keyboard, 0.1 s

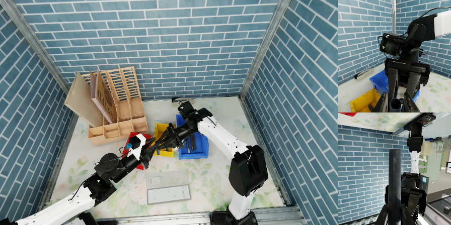R -53 629 321, -88 24 -41, 42 1 -91, 14. L -66 586 312, 74 -1 67, 67 0 -74, 20. Camera 888, -2 79 62, 100 2 0

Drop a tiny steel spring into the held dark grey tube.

R> x14 L> a2 r4 s2
